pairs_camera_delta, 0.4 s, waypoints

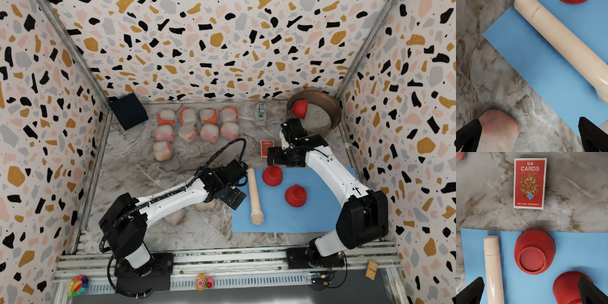R 201 32 947, -14 21 97, 99 5 13, 93. L 4 146 918, 21 23 95, 76 57 -31, 93. Camera 978, 1 -49 -87

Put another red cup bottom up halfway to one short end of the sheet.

R: position x=-1 y=+40 z=+10 rotation rx=+1.8 ry=+6.5 rz=-1.8 grip=+1 | L: position x=-108 y=+38 z=-30 rotation rx=+2.0 ry=-7.8 rz=-16.1 grip=+1
